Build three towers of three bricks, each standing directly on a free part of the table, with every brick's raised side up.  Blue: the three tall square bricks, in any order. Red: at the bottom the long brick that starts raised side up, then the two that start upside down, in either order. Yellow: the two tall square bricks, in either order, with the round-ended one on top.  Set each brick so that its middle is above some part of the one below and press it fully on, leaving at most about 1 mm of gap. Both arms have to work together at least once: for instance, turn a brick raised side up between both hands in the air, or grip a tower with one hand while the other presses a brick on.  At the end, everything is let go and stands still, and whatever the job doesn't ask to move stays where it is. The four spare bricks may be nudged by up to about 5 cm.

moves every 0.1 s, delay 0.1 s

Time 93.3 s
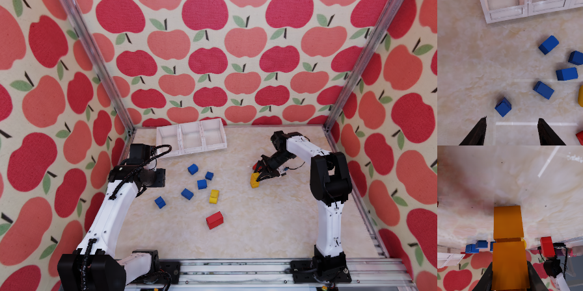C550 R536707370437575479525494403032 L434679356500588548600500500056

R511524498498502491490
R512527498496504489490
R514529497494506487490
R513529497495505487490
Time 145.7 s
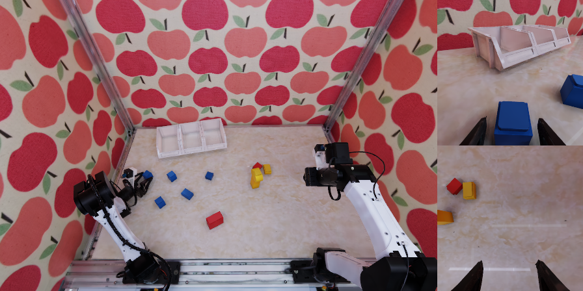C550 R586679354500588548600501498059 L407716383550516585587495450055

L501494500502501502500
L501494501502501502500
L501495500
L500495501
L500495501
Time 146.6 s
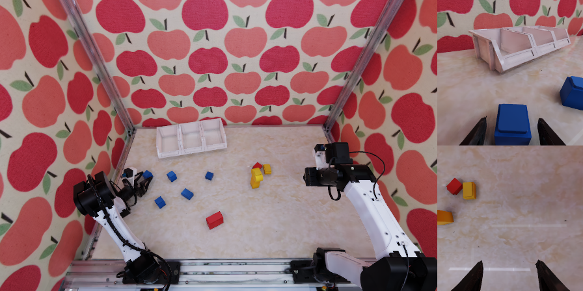C550 R586679354500588548600501498059 L407715383550516585587496450055

hold
L500500501495501503510
L500501501489501507510
L500501502479500513526
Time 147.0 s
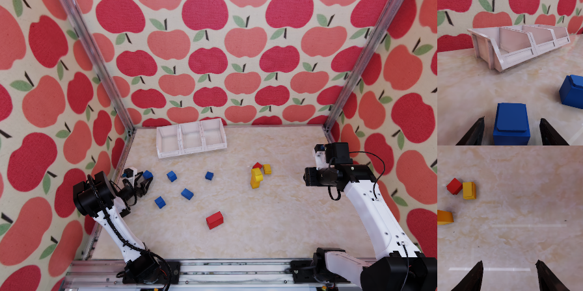C550 R586679354500588548600501498059 L407714383550520584586497449065

L500506502471500518521
L503516497462500519511
L504528490455499519500
L505536483451498519500
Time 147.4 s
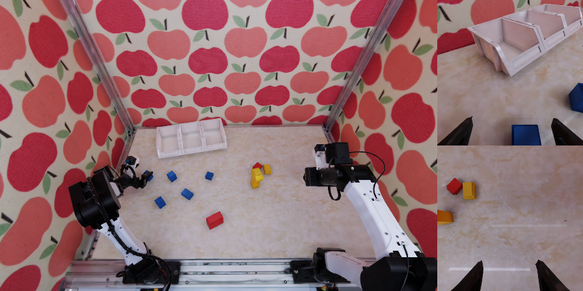C550 R586679354500588548600501498059 L406708388544542579586506449086

L504535479450498519500
L502529477453498520500
L499524477456497519500
L497526476460497516500
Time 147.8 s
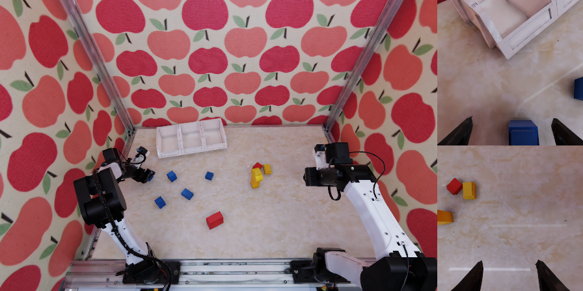C550 R586679354500588548600501498059 L407710389529579554585505447086

L497529475463497514500
L497529475470497510500
L497524478476497507500
L497519482484497504500
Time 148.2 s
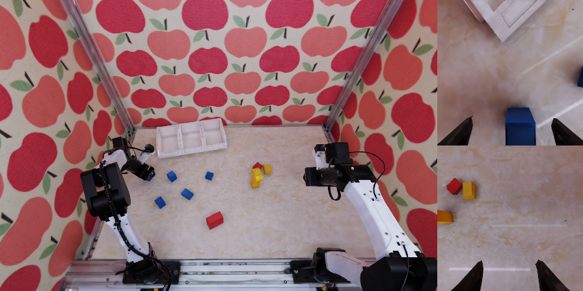C550 R586679354500588548600501498059 L407714387518592534584503446086

L497515488489497502500
L499514491492497500500
L500513494493498499500
L501513495494498499500
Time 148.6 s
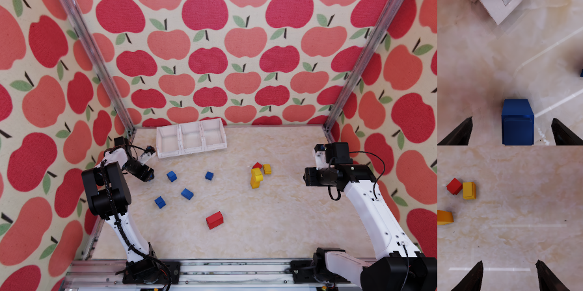C550 R586679354500588548600501498059 L406715384515595527585502447086

L501511497495498499500
L501506498497499499500
hold
hold
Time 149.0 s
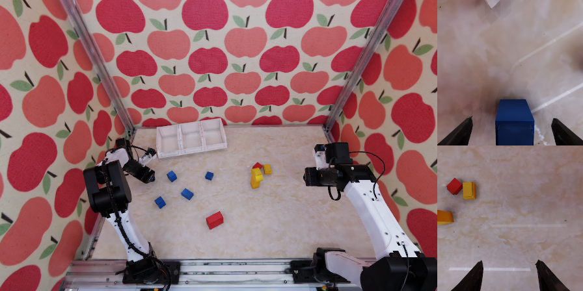C550 R586679354500588548600501498059 L406718383515596523586499448086

hold
hold
L500500500500500500460
L500501500500500500460
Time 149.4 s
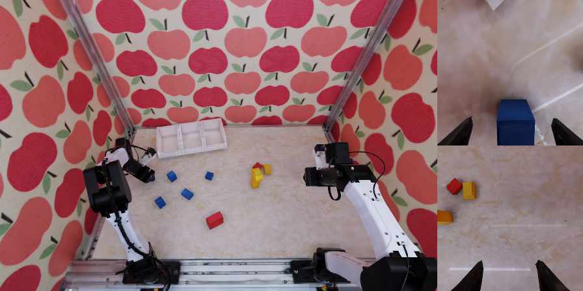C550 R586679354500588548600501498059 L406718383515596523586499448076

L500500500500500500460
L500500500500500500472
L500500500500500500482
L500500500500500500489
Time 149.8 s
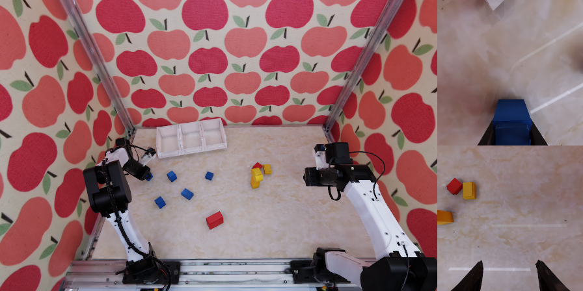C550 R586679354500588548600501498059 L406718383515596523586499448031

L500501500500500500489
L500500500500500500489
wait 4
L500494500
L500488500
L507472500500501500490
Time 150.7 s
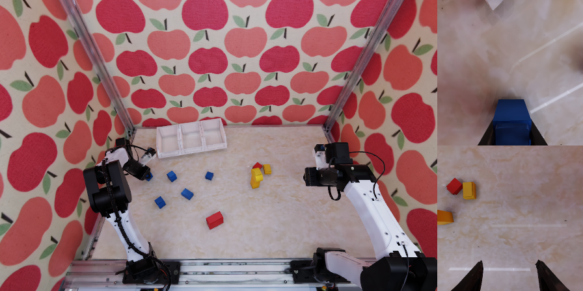C550 R586679354500588548600501498059 L406717383515596523586499448031

L513459499500502500490
L534454496500508500490
L552451492501514500490
L563458489501517500490
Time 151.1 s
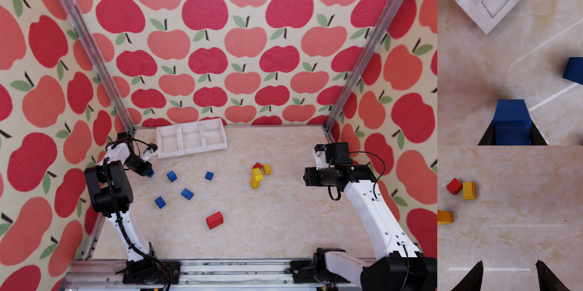C550 R586679354500588548600501498059 L414709384518596520582497443031

L563465489501517500490
L550480491501514500490
L538491492501510500490
L520497495502506500490
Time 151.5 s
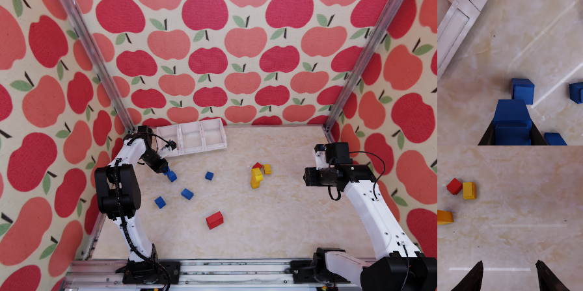C550 R586679354500588548600501498059 L435703382521596516570496428031

L508501495
L500499497
L499496499503499500490
L499492501504499500490
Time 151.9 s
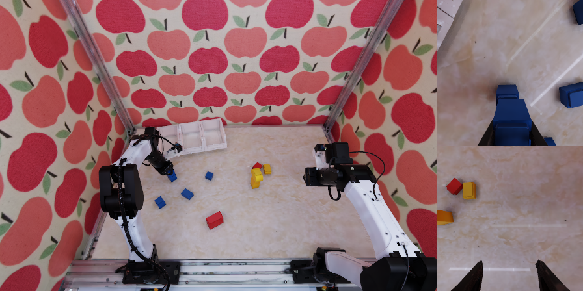C550 R586679354500588548600501498059 L437705380522597513568494427031

L498492501504499500490
L498492500504500500490
L498492500504500500490
L499492500503500500490
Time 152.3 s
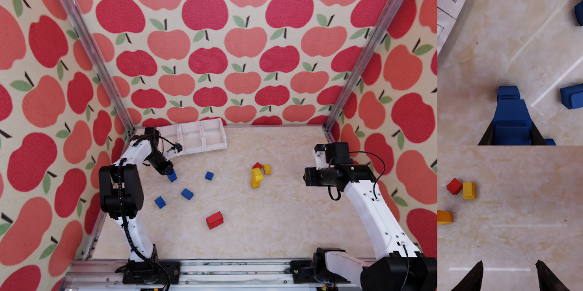C550 R586679354500588548600501498059 L437705381522597514568495427031

L499493501
L499496501
hold
hold
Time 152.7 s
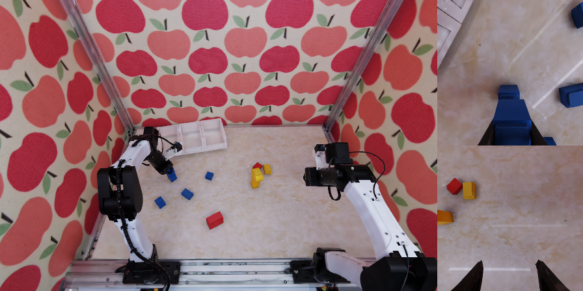C550 R586679354500588548600501498059 L437703381521596516568497427031

hold
L499504501501500500490
L500507502
L501508502502500501490
L500506503
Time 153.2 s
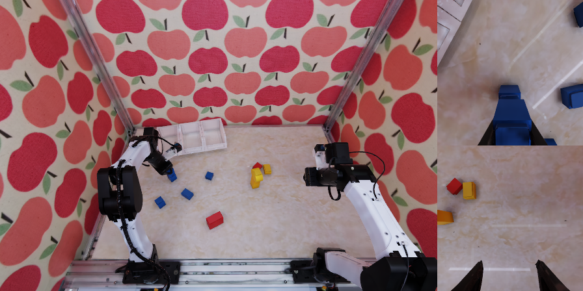C550 R586679354500588548600501498059 L437705381521596517568497427031

L500504503
L500501503
hold
hold
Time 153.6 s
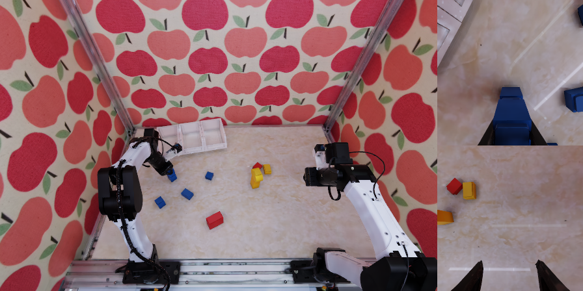C550 R586679354500588548600501498059 L437706381521596518568499427031

hold
hold
hold
L501502499
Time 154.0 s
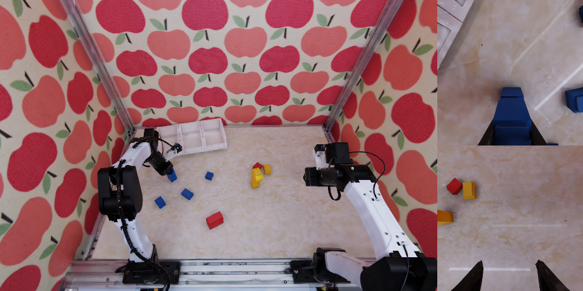C550 R586679354500588548600501498059 L436706382521596518568499427031

L501503500501500499490
L500504500
L500503501
L502503501
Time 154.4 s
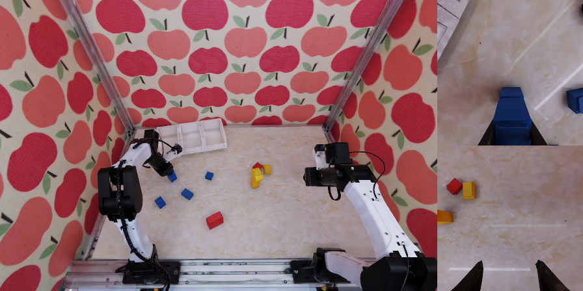C550 R586679354500588548600501498059 L436707381521596518569499427031

L501504501
L501505501501503499490
L501507501501506500490
L500511497497500500490
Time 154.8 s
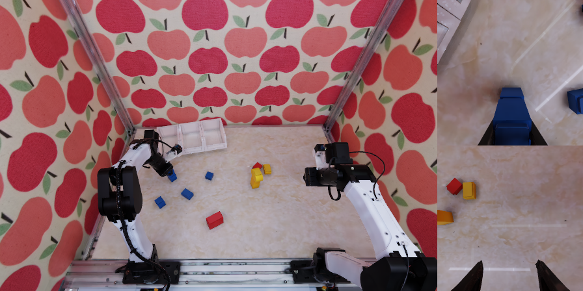C550 R586679354500588548600501498059 L436707381521596519568500427031

L500514493494495499490
L499516492492492499490
L499519490491496500490
L498520488491500501490
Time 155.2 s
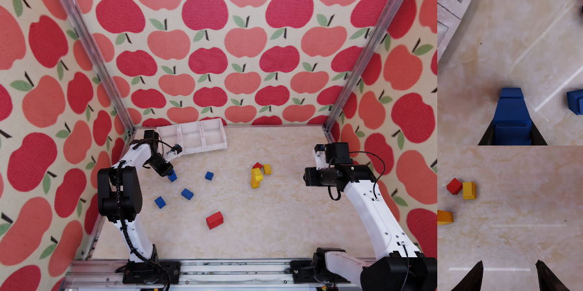C550 R586679354500588548600501498059 L436707381521596520569500428031

L498522486491504502490
L497524485491506503490
L497525484490507503490
L497525484489501502490
